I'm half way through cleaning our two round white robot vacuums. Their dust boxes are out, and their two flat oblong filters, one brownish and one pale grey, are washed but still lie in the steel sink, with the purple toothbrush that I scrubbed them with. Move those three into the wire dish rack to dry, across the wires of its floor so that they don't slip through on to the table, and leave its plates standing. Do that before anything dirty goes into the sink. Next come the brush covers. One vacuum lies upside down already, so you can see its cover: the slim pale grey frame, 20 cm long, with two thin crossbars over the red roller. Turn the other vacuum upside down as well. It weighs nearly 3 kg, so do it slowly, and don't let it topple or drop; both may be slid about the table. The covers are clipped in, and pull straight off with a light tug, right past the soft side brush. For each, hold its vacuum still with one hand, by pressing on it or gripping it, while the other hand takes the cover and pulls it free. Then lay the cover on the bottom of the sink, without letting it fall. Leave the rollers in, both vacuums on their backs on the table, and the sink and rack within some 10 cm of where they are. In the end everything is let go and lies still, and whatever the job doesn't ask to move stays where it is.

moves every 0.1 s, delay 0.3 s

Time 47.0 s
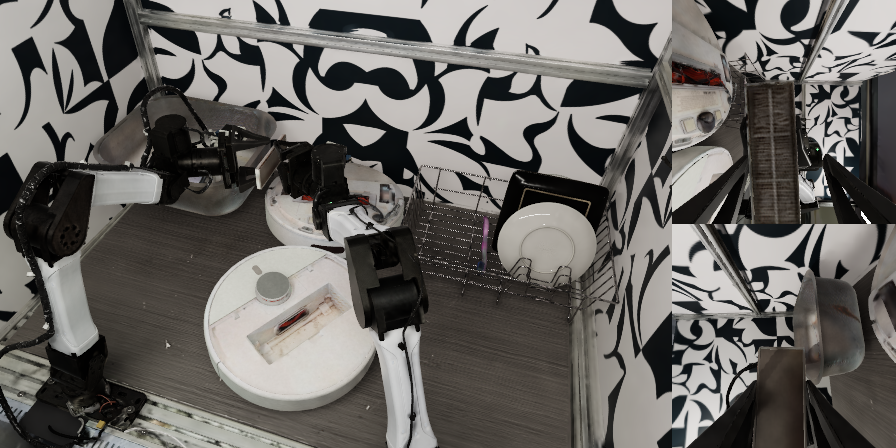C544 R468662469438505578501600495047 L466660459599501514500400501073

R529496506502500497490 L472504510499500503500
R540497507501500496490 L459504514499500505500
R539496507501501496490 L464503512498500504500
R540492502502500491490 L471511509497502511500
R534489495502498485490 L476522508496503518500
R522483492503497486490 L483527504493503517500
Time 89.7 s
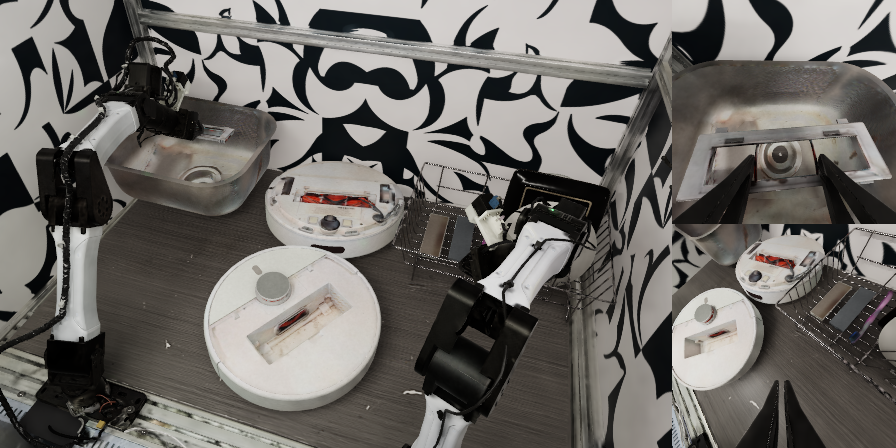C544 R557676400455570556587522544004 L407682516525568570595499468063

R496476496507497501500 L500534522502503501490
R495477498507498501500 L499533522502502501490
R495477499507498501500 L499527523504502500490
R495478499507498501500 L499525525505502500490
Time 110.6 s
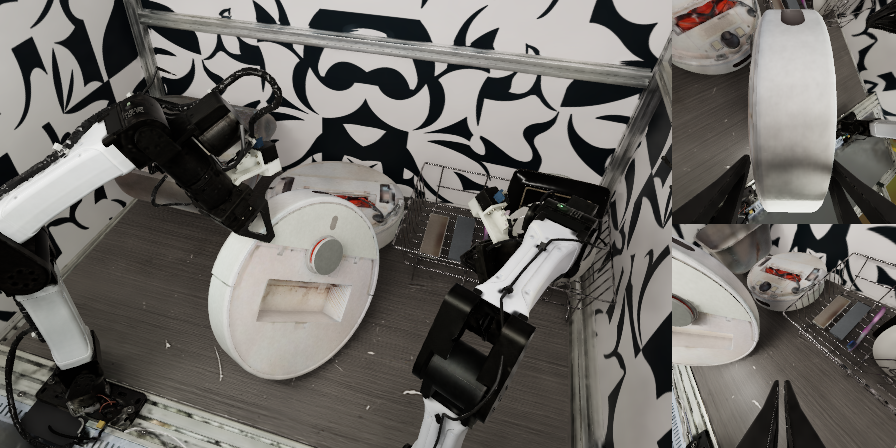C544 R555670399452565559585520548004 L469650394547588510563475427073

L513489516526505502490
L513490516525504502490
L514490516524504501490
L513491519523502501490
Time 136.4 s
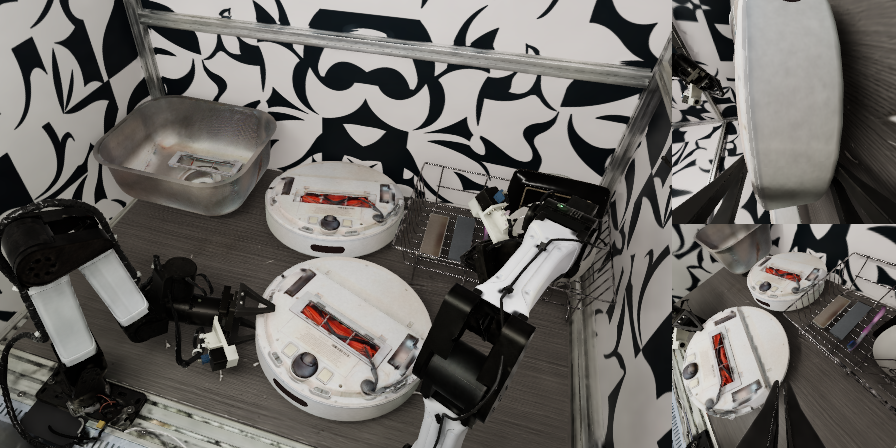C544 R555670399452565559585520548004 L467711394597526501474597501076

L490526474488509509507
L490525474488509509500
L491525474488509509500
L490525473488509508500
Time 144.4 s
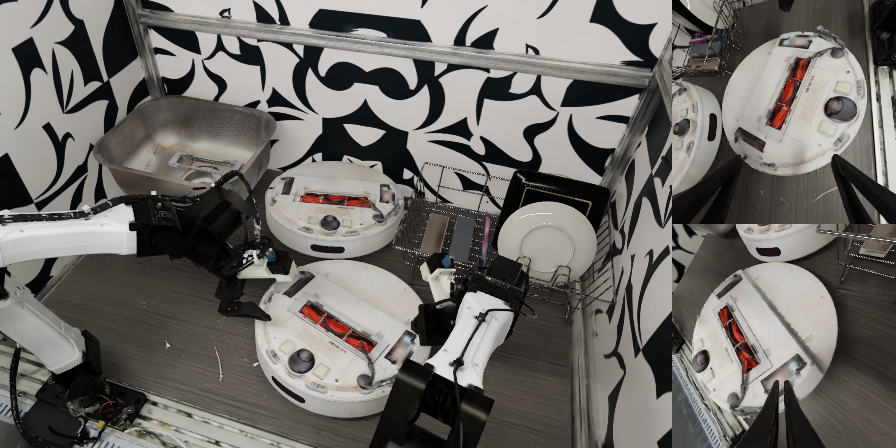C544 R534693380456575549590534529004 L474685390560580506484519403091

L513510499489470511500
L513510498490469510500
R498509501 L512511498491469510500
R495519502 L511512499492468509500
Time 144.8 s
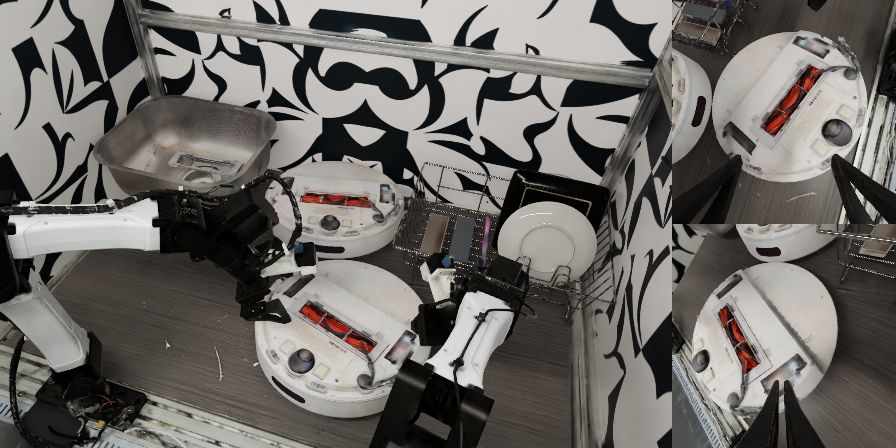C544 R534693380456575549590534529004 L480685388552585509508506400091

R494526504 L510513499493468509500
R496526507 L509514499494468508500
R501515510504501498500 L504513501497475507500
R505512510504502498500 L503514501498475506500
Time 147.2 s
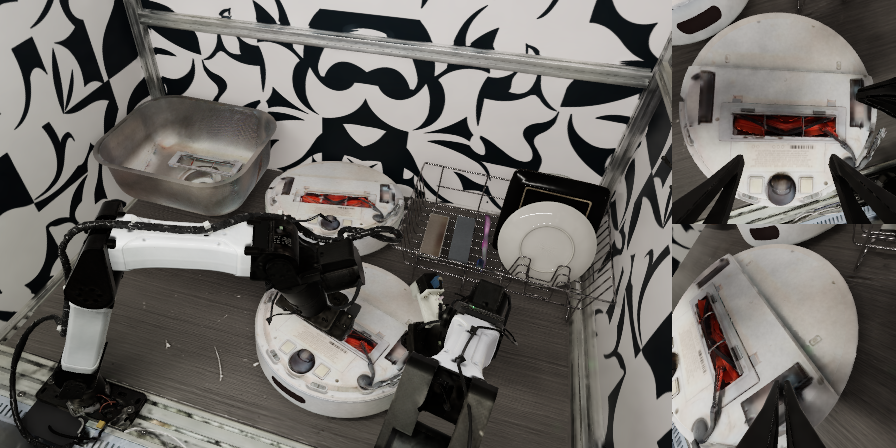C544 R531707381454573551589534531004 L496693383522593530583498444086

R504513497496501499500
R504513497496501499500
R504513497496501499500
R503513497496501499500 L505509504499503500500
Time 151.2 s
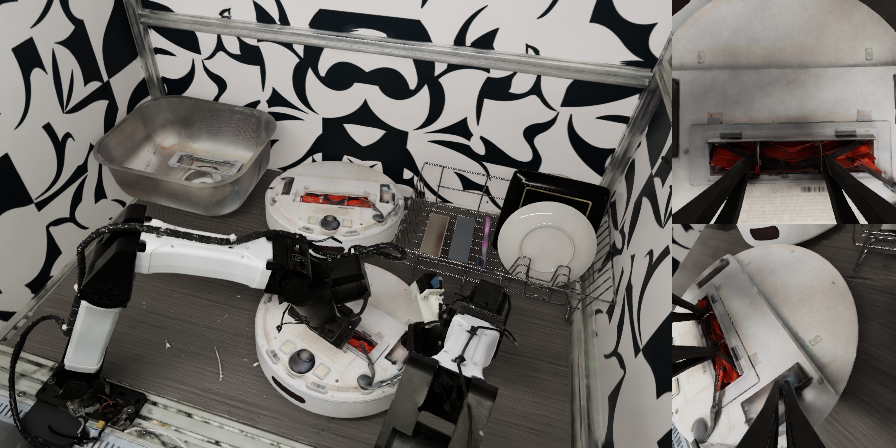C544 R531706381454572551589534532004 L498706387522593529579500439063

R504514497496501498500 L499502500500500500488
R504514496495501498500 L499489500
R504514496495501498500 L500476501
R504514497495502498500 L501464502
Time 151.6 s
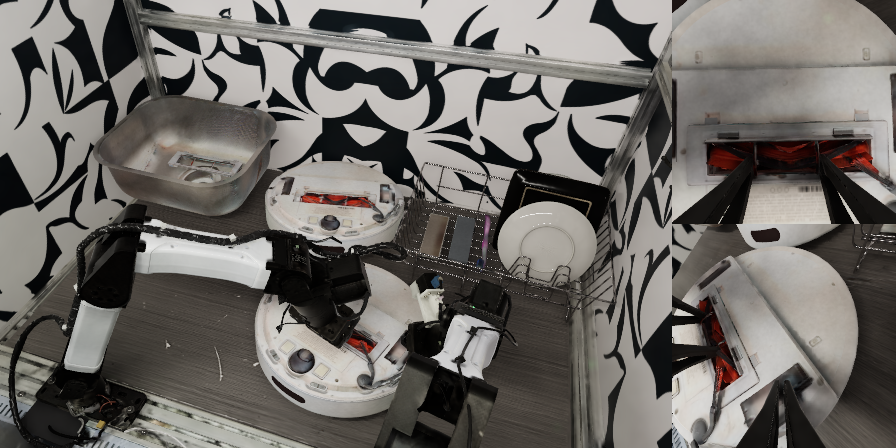C544 R531706381454572552589534532004 L498706387522593529579500439062

R504514496495502498500 L502452502
R504514496495501498500 L501442502
R504513496495501498500 L501441503502499498490
R504513496495501498500 L498458505503498499490
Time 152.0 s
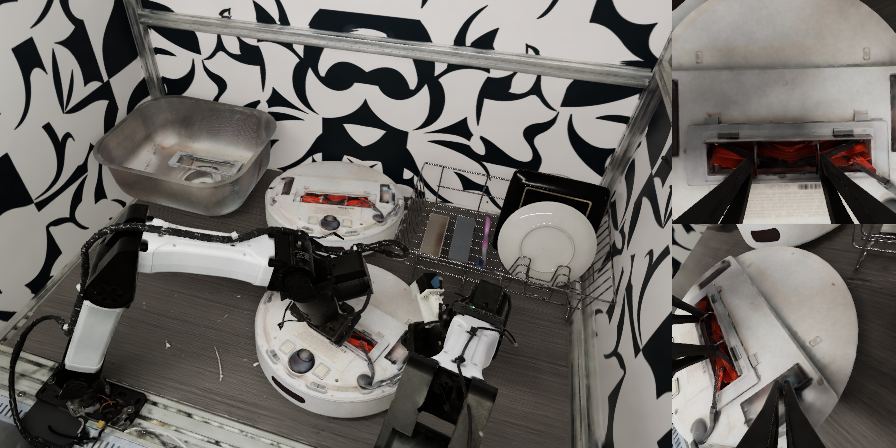C544 R531707381454572552589534532004 L499703387520594527579501438063

R504513496495501498500 L495475505503498500490
R504513496495501498500 L493488505503497501490
R504513496495501498500 L496489505503497500490
R504513496495501498500 L499489506503497498490
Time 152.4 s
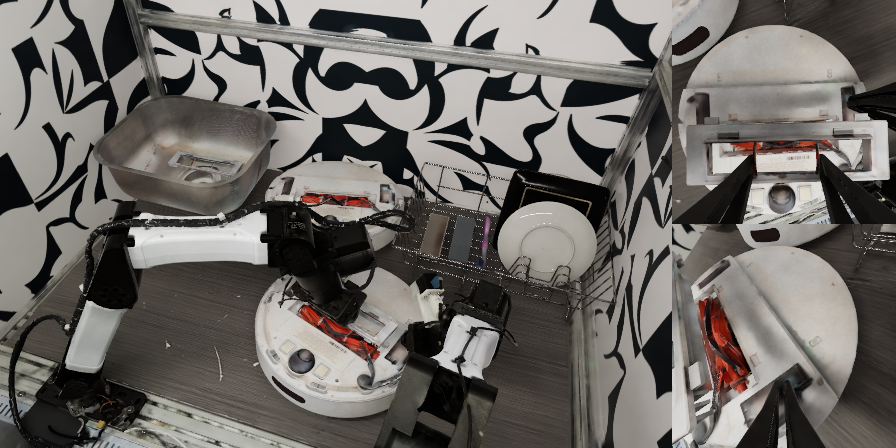C544 R531707381454572552589534532004 L500691386523594526578498437063

R504513496495501498500 L501488506503497497490
R504513497495501498500 L502487506503497497490
R504513496495501498500 L502487505503497497490
R504513496495501498500 L502489505503498497490
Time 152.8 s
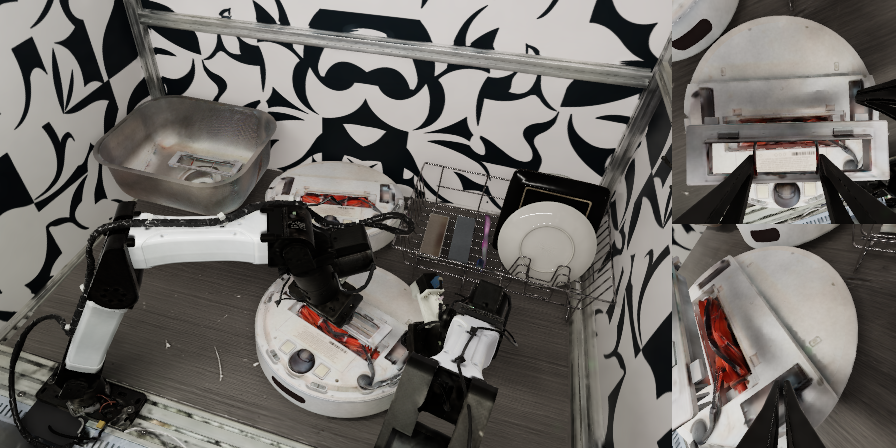C544 R531707381454572552589534532004 L499691386520595525578500437063

R504512496495501499500 L500494504502498498490
R504512496495501499500 L499497502
R504512496495501498500 L499498501
R503512496496501498500 L499498500
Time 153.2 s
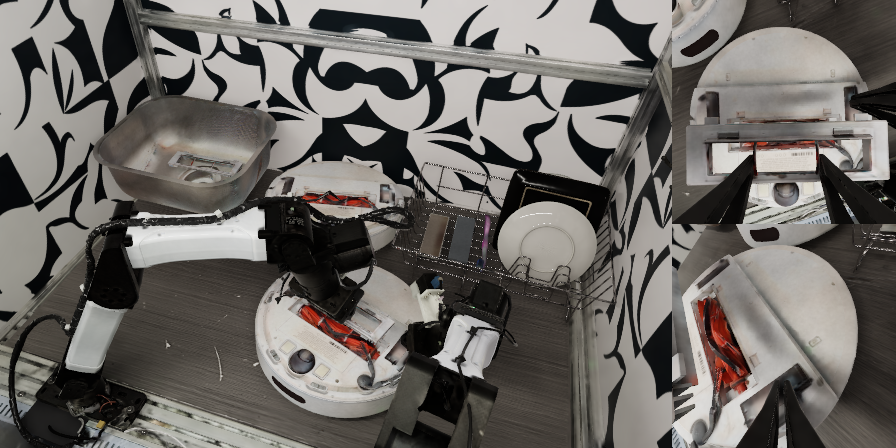C544 R531707382454572552589534532004 L499689387522594528578500438063

R503512496496501498500 L499498500
R503512496496501498500 L499499499
R503512496496501498500 L499499499
R503512496496501498500 L498499499
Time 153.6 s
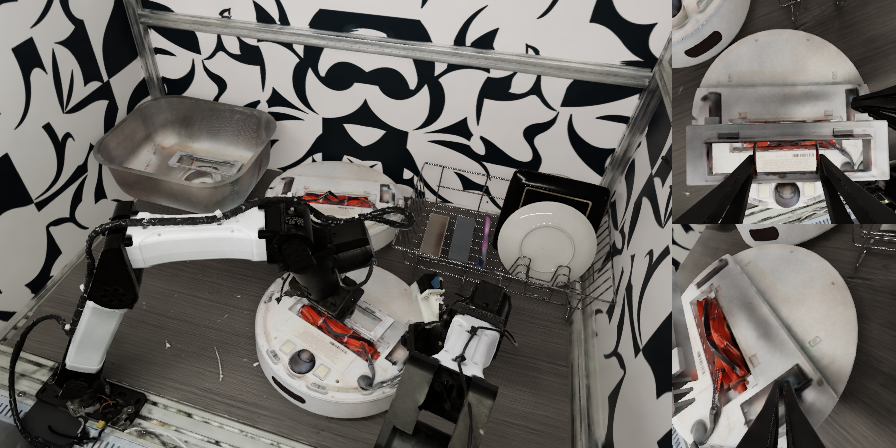C544 R531707381454572551589534531004 L499689387521593528579501439063

R503512496496501498500 L498499500
R503512496496501498500 L499498500
R503512496496501498500 L500496500
R503512496496501498500 L500496499
R503512496496501498500 L500496499
R503512496496501498500 L500498500
R503512496496501498500
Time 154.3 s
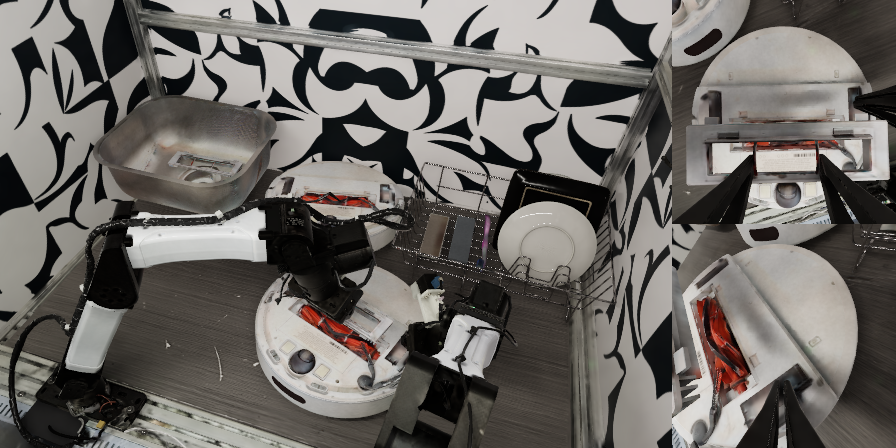C544 R531707381454572551589534531004 L499689387521594528579501439063

R503512496496501498500
R503512496496501498500 L501502499
R503512496496501498500 L493492508501499500490
R503512496496501498500 L485483517502497499490
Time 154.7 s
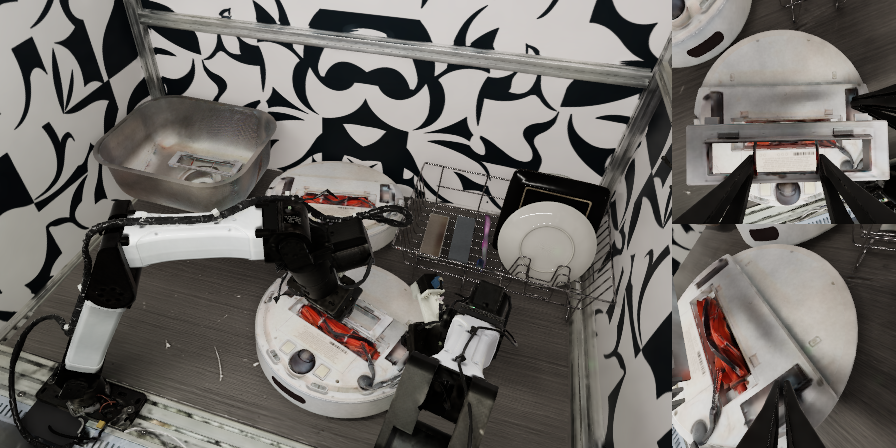C544 R531707381454572551589534531004 L499688387522593529579500439063

R503512496496501498500 L478474524503496498490
R503512496496501498500 L480477523503497498490
R503510496496501498500 L479477525504497499490
R503507496496501498500 L479480525504498500490
R503505496496501498500 L476479528504497501490
R503505496496501498500 L480484523503498501490
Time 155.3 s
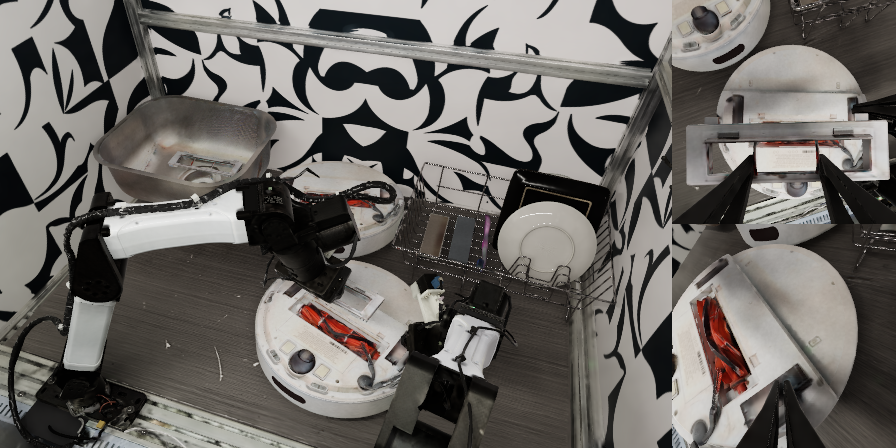C544 R531707381454572551589534531004 L493679393525592531582497443062

R503502496496501498500 L478484525503498501490
R503500496496501498500 L476485526503499500490
R503498497496501498500 L472485532504498501490
R503498497496501498500 L478489525503499501490
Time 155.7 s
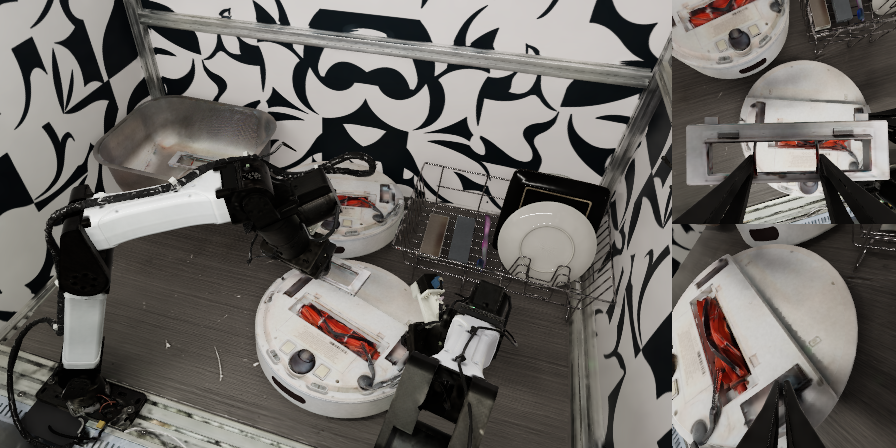C544 R531707381454572551589534531004 L487673401525590535584497446062

R504494496496501498500 L479493525503500500490
R504491496497501499500 L477499527502501501490
R504488497497501499500 L473500533502500501490
R504488498 L484497527
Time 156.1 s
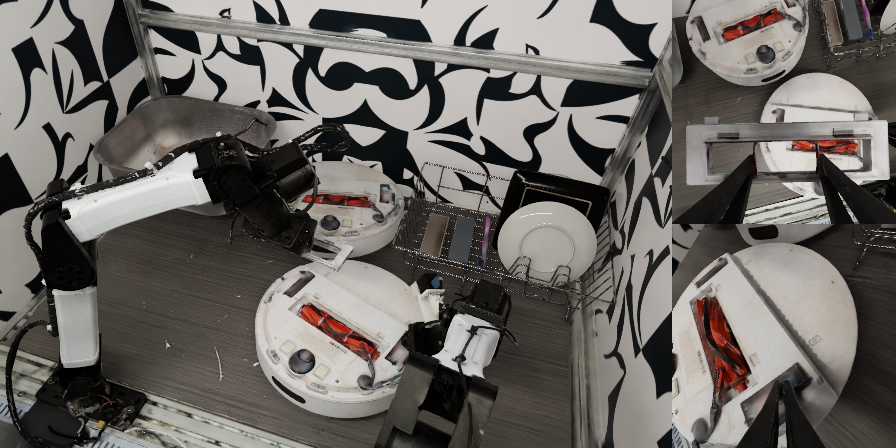C544 R531707381454573550589534531004 L479668409525589538586498449062

R507481498 L487497525502502498490
R510474498502500497500 L487499526502502498490
R512467497503500497500 L481501531501502498490
R510472497503500497500 L486499527501501497490
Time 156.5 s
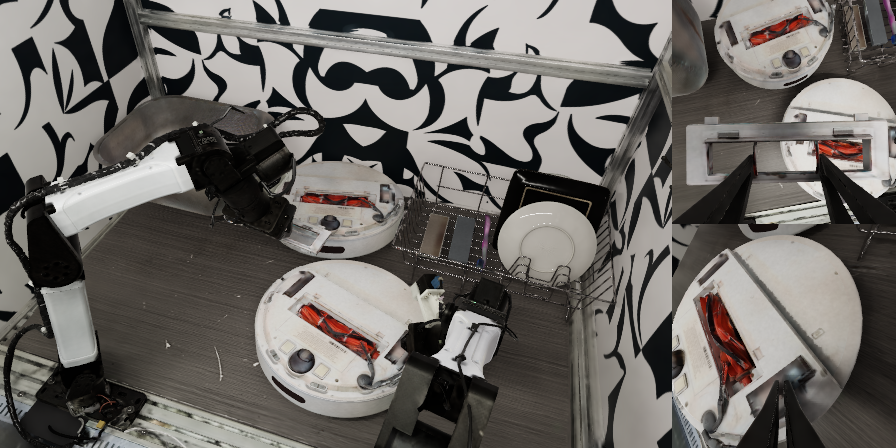C544 R530706379453575547588537529004 L469668418521589541588501453062

R507475495 L487498527502502497490
R506477494 L488498527502503497490
R508474494 L483499531502503497490
R507476497503499499500 L487499527502502497490
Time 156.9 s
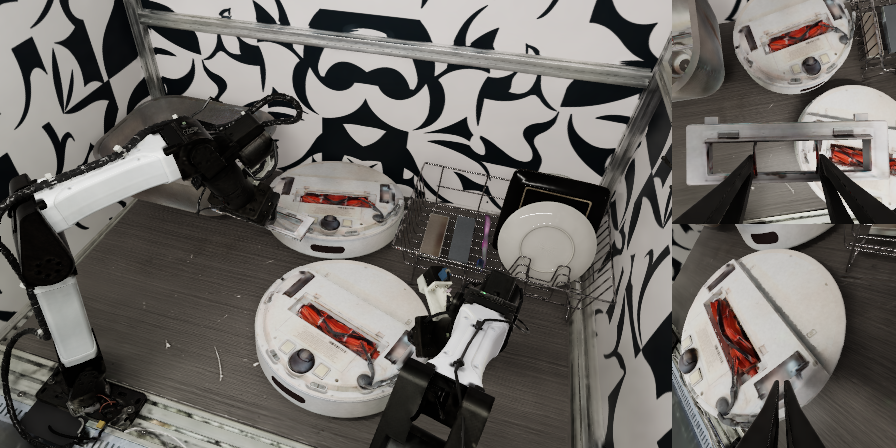C544 R533699378455575548589535528004 L461668427520589542590501456062

R505478497503499499500 L488498527502503497490
R503479497 L488497528502503497490
R504477497503499499500 L483498534502503497490
R504479499503499499500 L487498528502502497490
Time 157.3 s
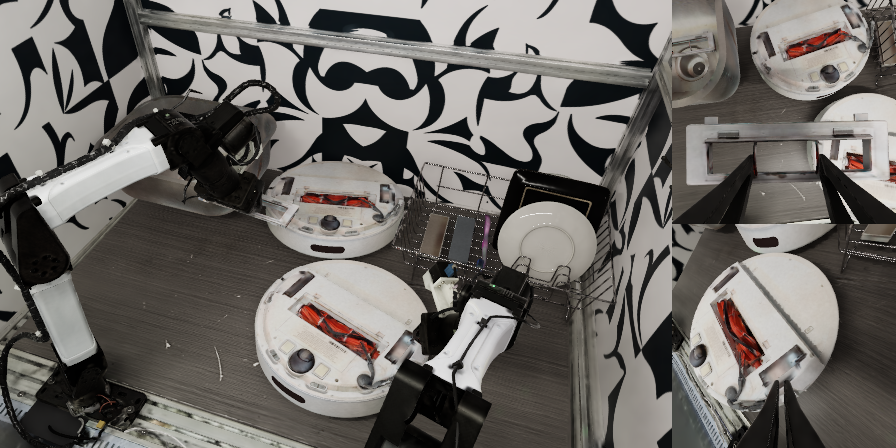C544 R535695376455576547589535528004 L453669435519588543591501458062

R504480499503499500500 L488499528503503497490
R503482498503499500500 L488499529503503497490
R504481499503499500500 L483499534503503496490
R503484500503499500500 L486499530503502497490
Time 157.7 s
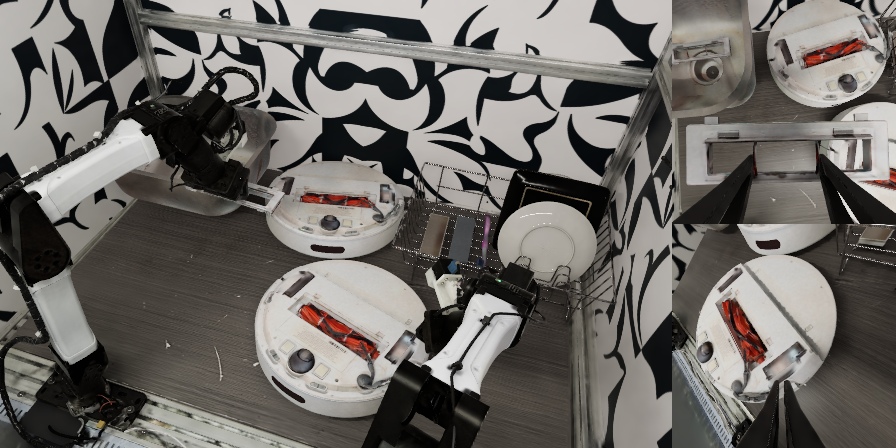C544 R536692375455576547589535528004 L445668443518588544592501460062

R502484501504499500500 L488499531503503497490
R502486501503500500500 L489500533503504497490
R503485501503500500500 L486500538503503497490
R503485502504500500500 L490500535503502497490
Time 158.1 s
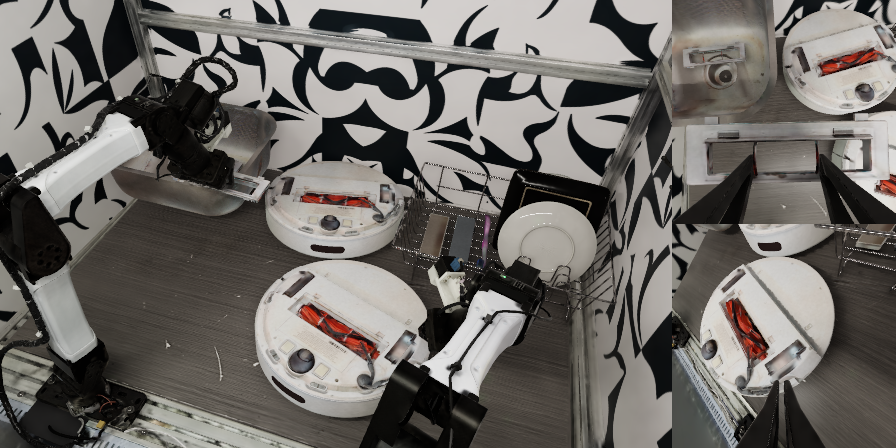C544 R537689374456577546589535529004 L437668451518587546593501462062

R503486502504500500500 L491500537503503497490
R502487502504499500500 L490500538503504497490
R502486502504499500500 L484499545504503497490
R502486502504500500500 L488501537503502497490
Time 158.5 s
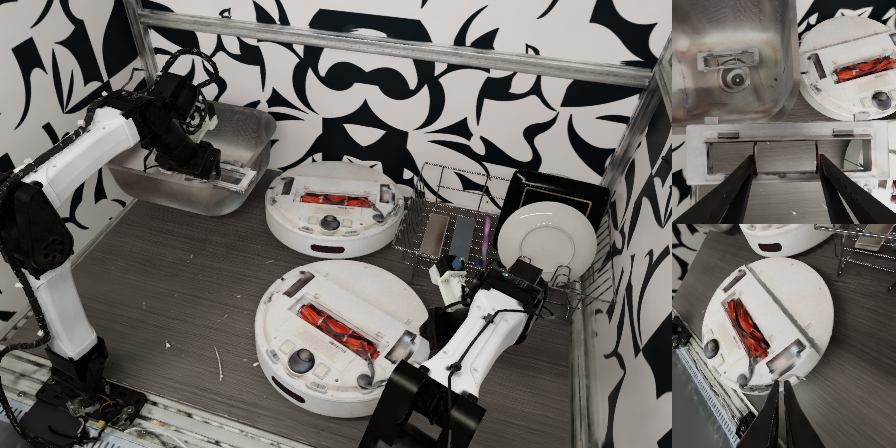C544 R537688374456577546589535528004 L429668458517587547593501464062

R502487503504500501500 L489501537504503497490
R502489503503500501500 L488500538504503497490
R502488503504500500500 L482499545504502497490
R501488504504500500500 L486500538504502498490
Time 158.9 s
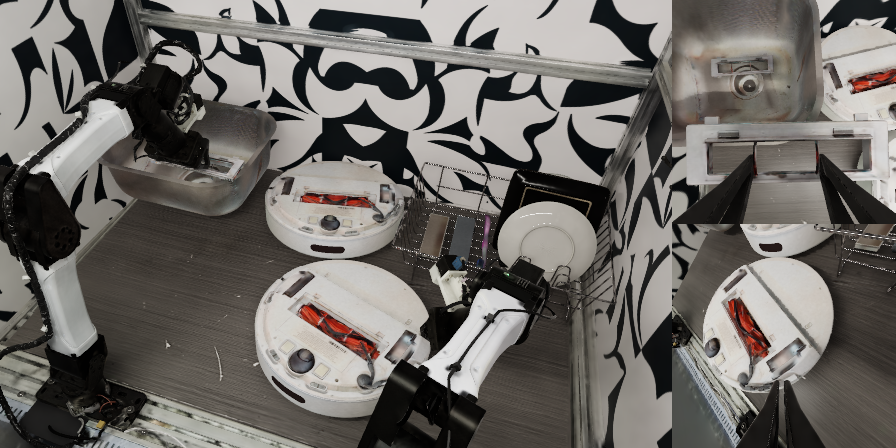C544 R537688373456577546589535528004 L422668467517586548594501466062

R501491503503500501500 L487503537503503498490
R500494502 L486504536502503498490
R500497501 L482503543503503497490
L483506534502502498490
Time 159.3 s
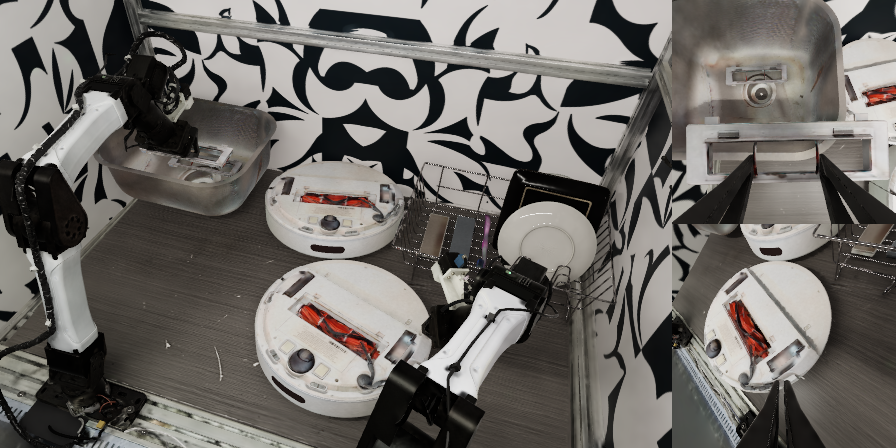C544 R537686374456576548589534529004 L414668476516585550595501469062

L485514531500502498490
L488520532499503499490
L486523539499503498490
L488521532499503499490
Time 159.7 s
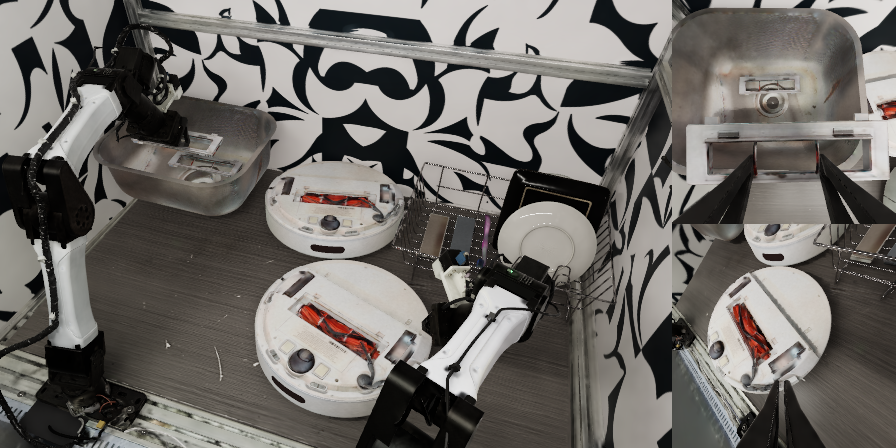C544 R537685374455575549589534529004 L406668485515584552596501471062

L492529526497503499490
L498535523497504499490
L500541526496504499490
L499535524498503499490
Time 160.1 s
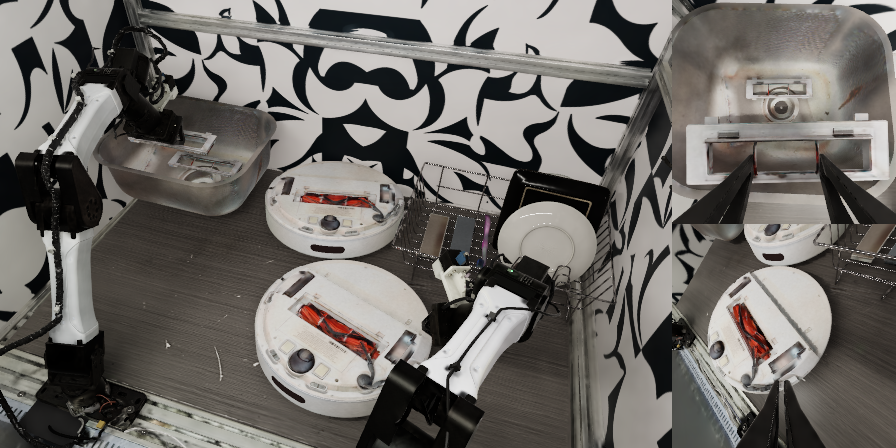C544 R537685374455575549589535529004 L401674494514585551596501472062

L499537525498503499490
L500537524499503499490
L501543526498503500490
L501537523
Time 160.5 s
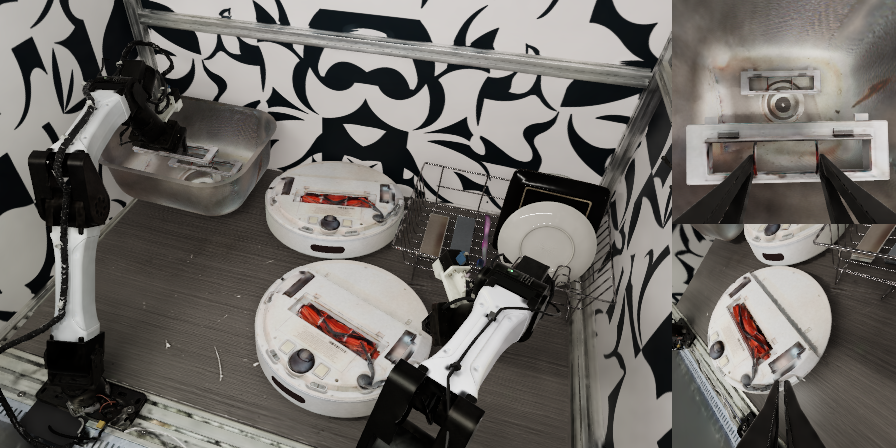C544 R537685374455575549589535529004 L400684497514588545596500471062

L500539523499502499490
L500536522500502500490
L499537524500502500490
L499537523
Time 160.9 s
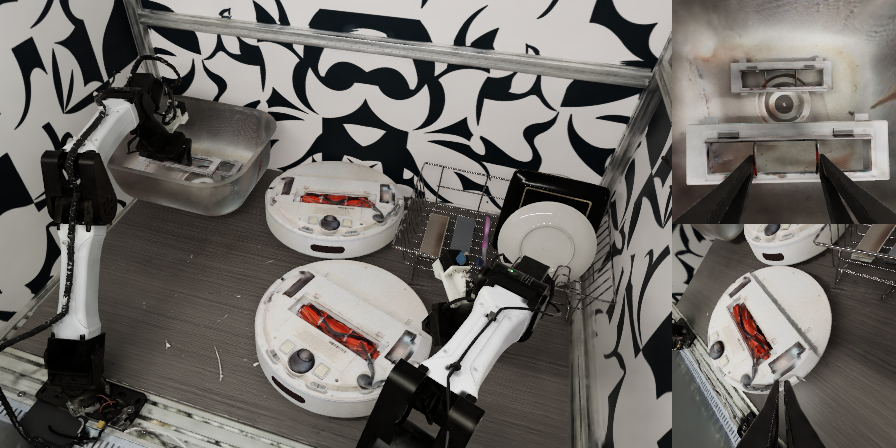C544 R537685374455575549589535529004 L400695500513591540595499470062

L499528519
L498523515501502499490
L498520513
L498523512
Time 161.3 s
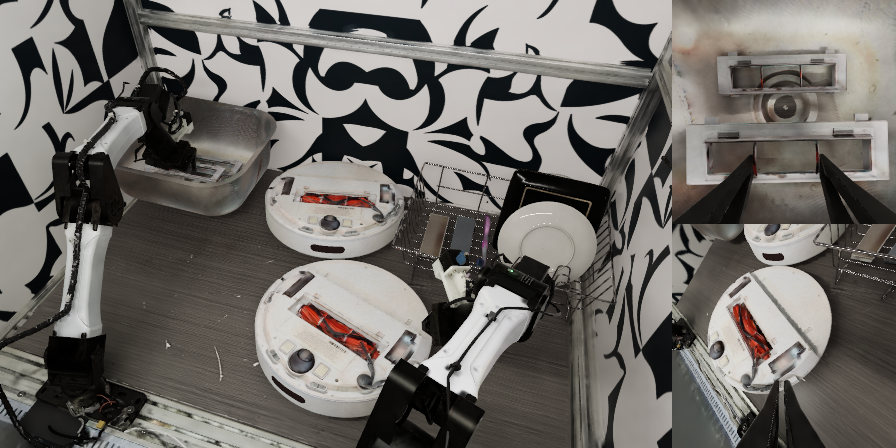C544 R537685374455575549589535529004 L401704503513592537595499470062

L499526510
L499527508
L499525509
L499523509
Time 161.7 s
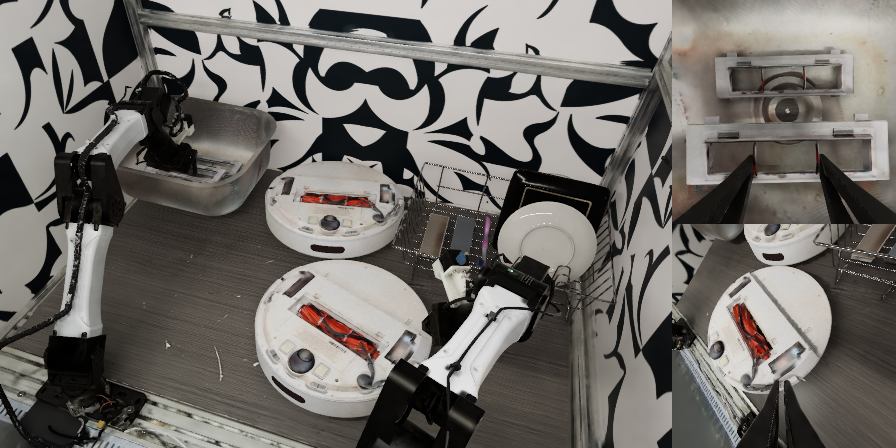C544 R537685374455575549589535529004 L400706505513591539595499470062

L499523509
L499521508
L500516508
L499515508
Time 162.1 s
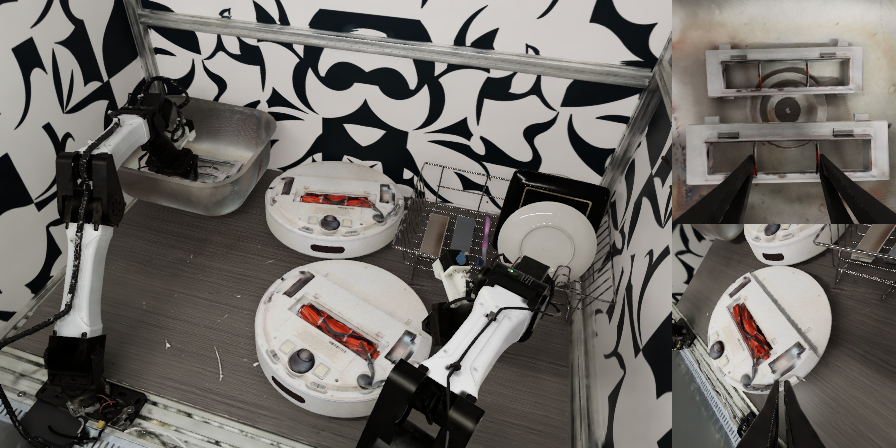C544 R537685374455575549589535529004 L400710505513592538595499470062

L499515507
L499515506
L499515506
L500515505
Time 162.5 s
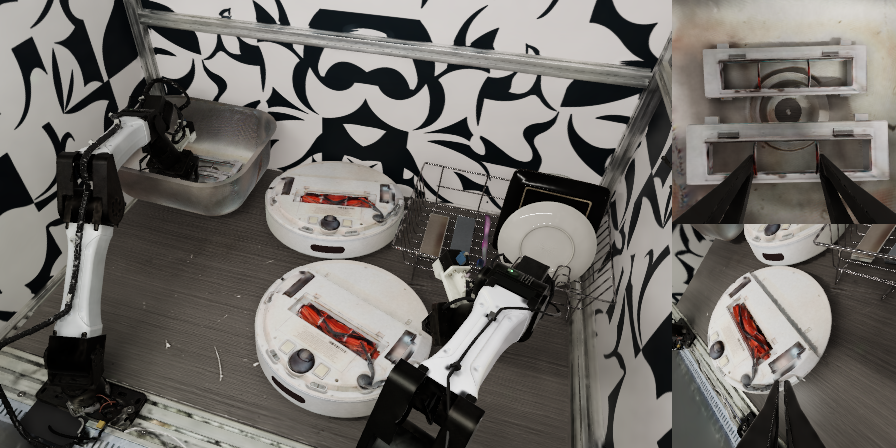C544 R537685374455575549589535529004 L400710505513591539595500470062

L501513503
L502506501
L502499501
L502496501
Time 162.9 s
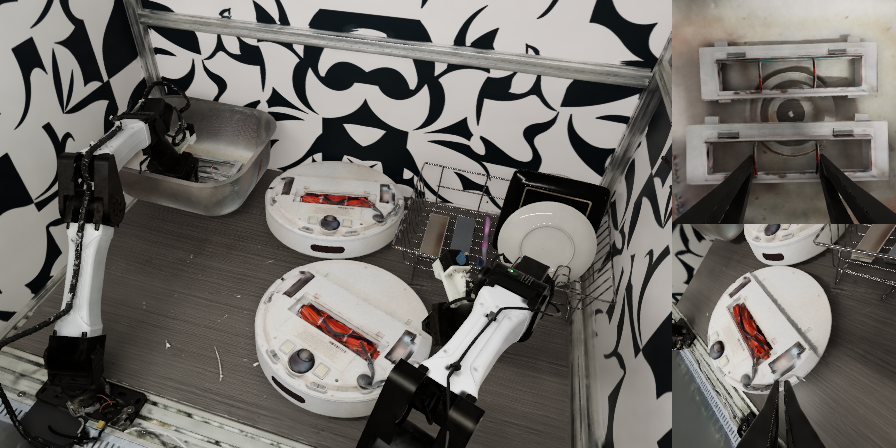C544 R537685374455575549589535529004 L399714506513591538595499469062

L501497500
L500497499
L500497499
L500497500
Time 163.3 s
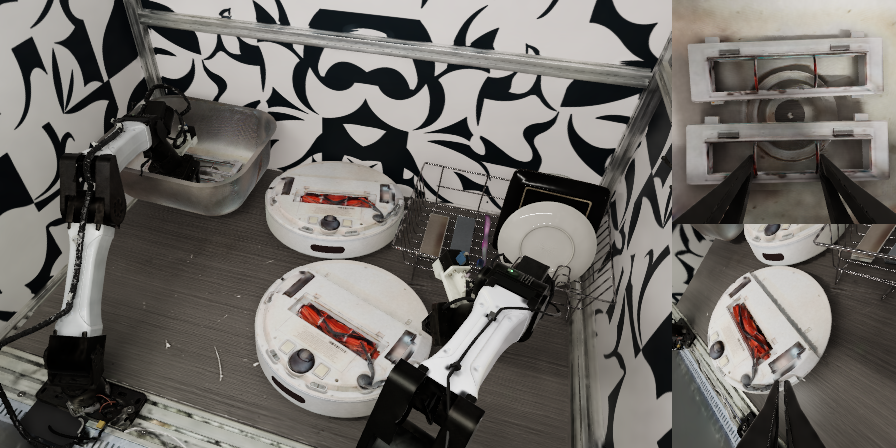C544 R537685374455575549589535529004 L400715507514591539595499468062

L500497500
L500497500
L500498500
L500497500
L500497500
L500498500
L500498500
L500498500
L500498500
L500498500
L500498500
L500498500500499500520
L500498500500499500520
L500498500500499500515
L500498500
hold
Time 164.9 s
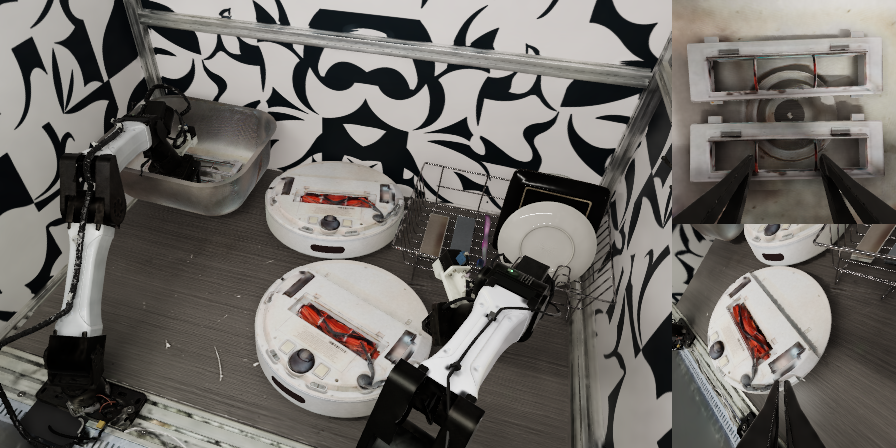C544 R537685374455575549589535529004 L400715507514591538595499468081

hold
L500482500502500500500
L500466500504500499500
L500451500506500499500
L500442498507500498500
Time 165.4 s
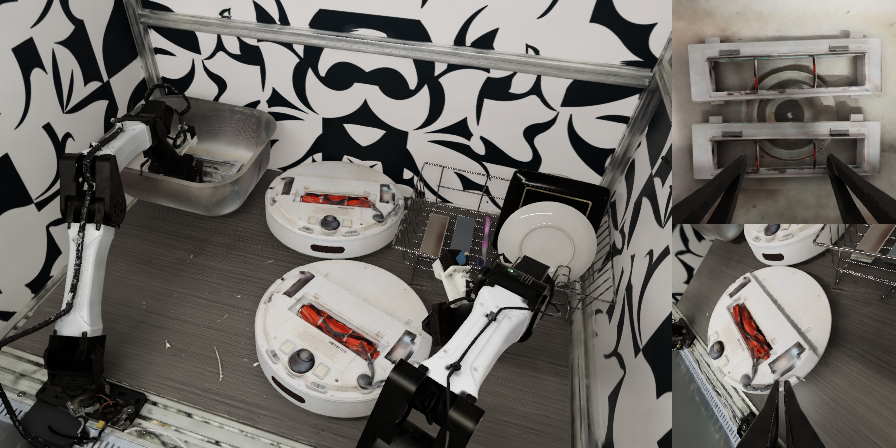C544 R537685374455575549589535529004 L400714507514591538595498468081

L497434491508502497500
L495432483508503497500
L493433477507505497500
L492436475507506497500
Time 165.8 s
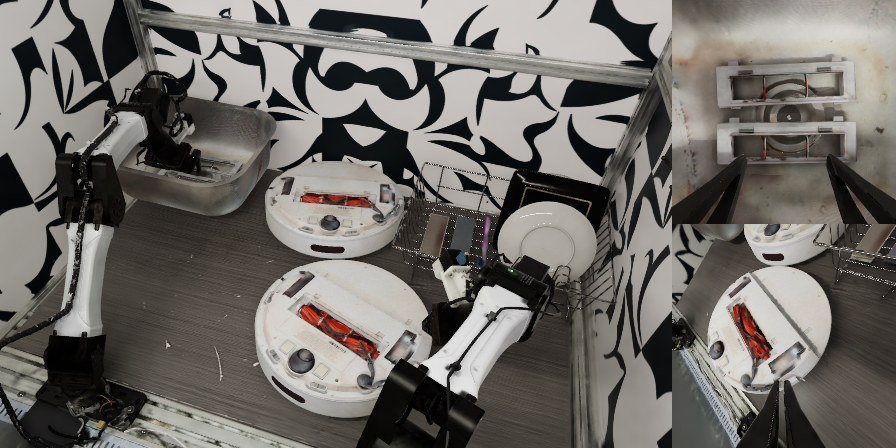C544 R537685374455575549589535529004 L400701507515589544595500468081

L493443474505508497500
L494446474505508497500
L497463482503507498500
L500478487502506499500
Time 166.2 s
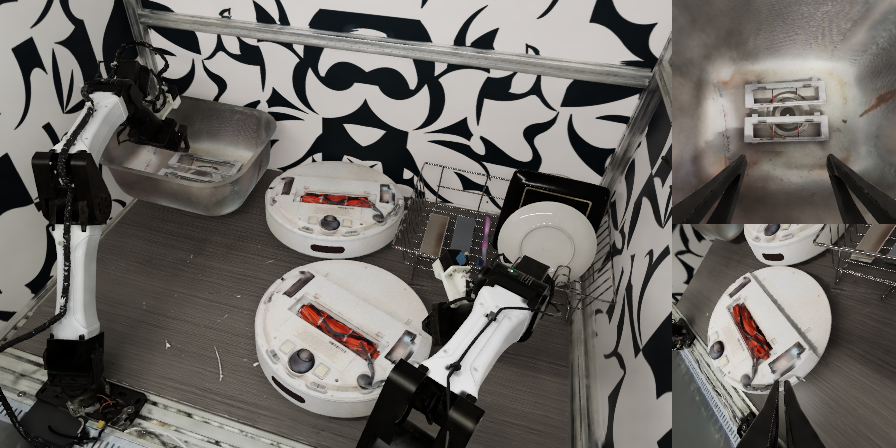C544 R537685374455575549589535529004 L397680501519584551594500466081

L503491493501505499500
L503499495500504499500
L502499497
L501499497
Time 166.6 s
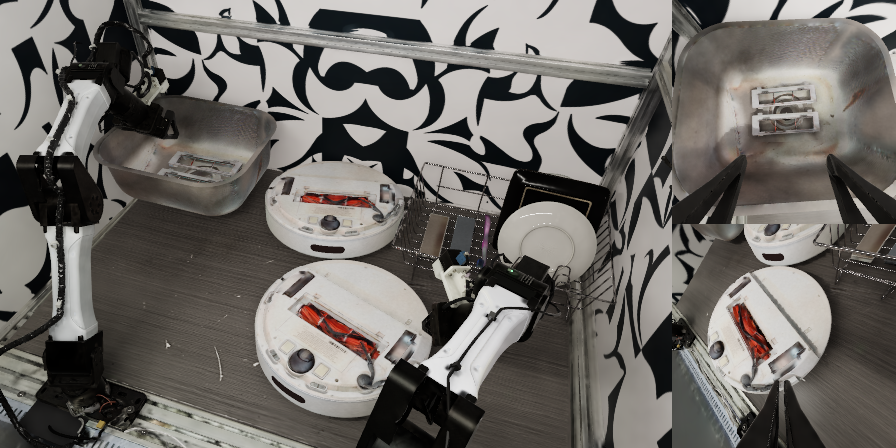C544 R537685374455575549589535529004 L396670498522582552593499463081

L501498498
L500497499
L500497501
L499499501
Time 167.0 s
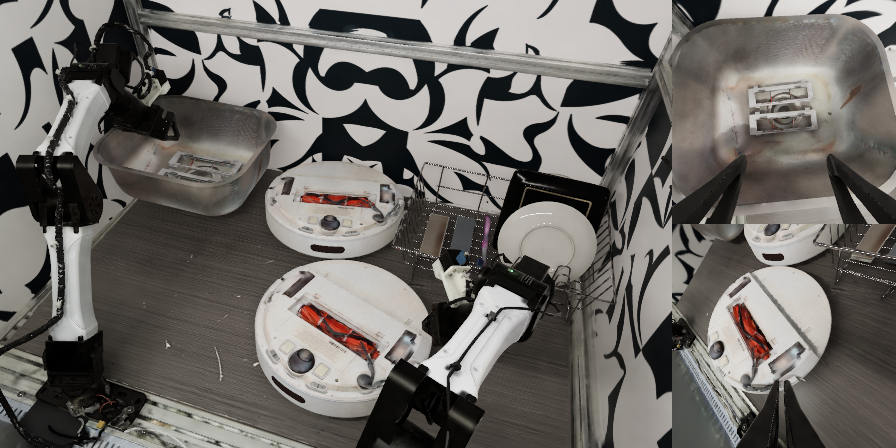C544 R537685374455575549589535529004 L397671497523583551592498461081

hold
L499500502
L500499503
L500498502
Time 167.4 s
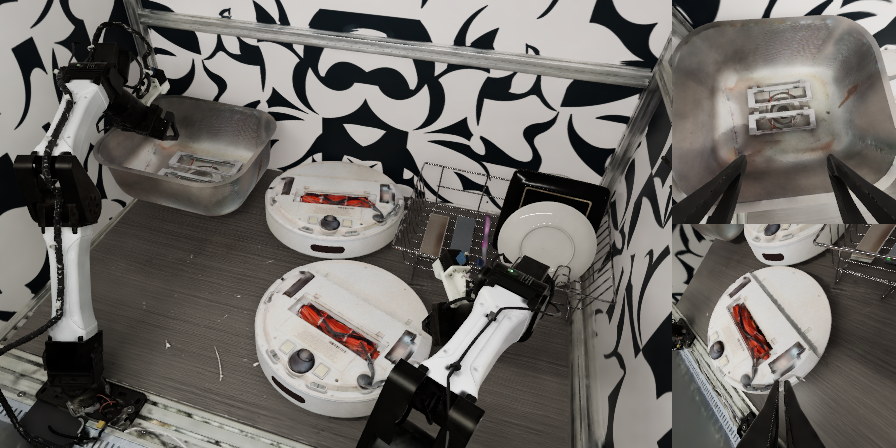C544 R537685374455575549589535529004 L397670496524583551592498460081

L500499502
hold
hold
hold
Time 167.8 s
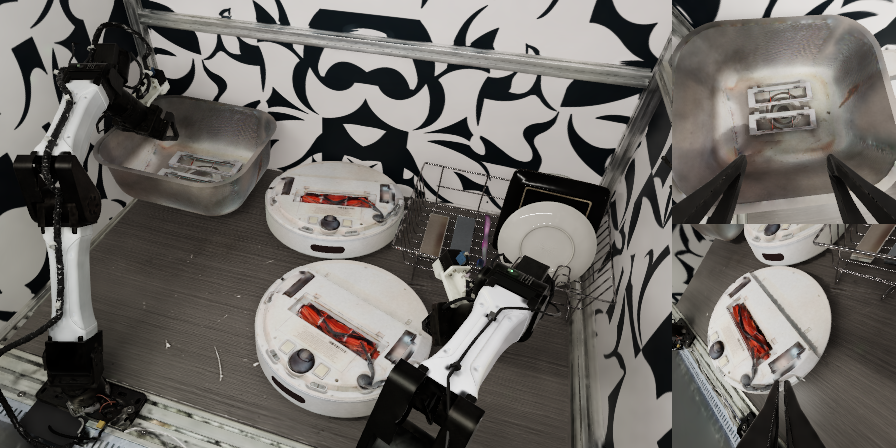C544 R537685374455575549589535529004 L397670497524582552592499460081

hold
hold
hold
hold
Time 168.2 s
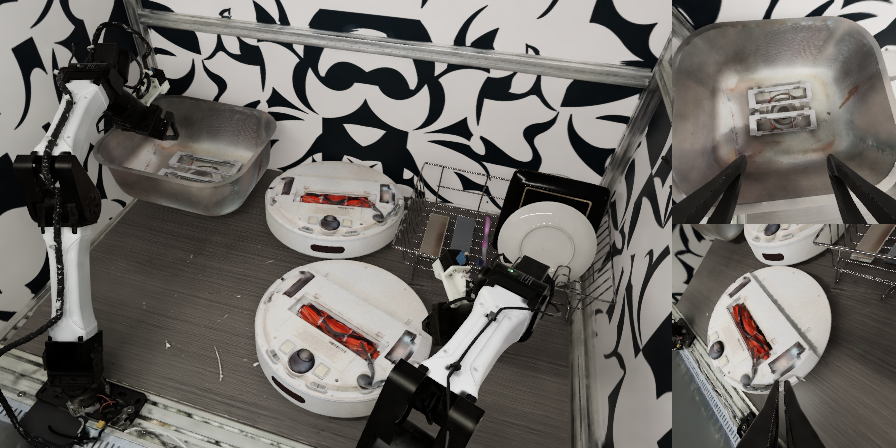C544 R537685374455575549589535529004 L397670497524582552592499460081

hold
hold
hold
hold
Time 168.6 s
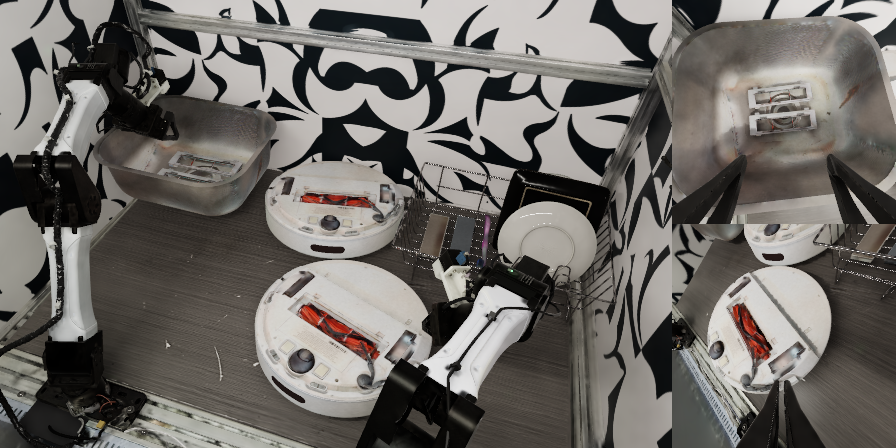C544 R537685374455575549589535529004 L397670497524582552592499460081

hold
hold
hold
hold
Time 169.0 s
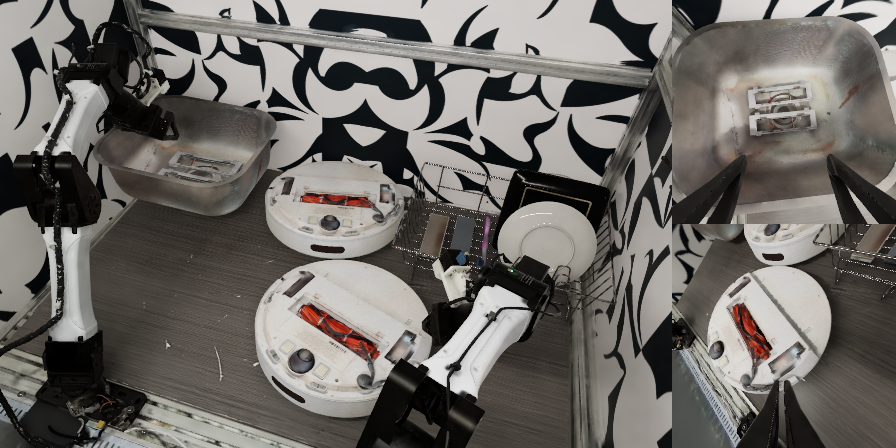C544 R537685374455575549589535529004 L397670497524582552592499460081

done
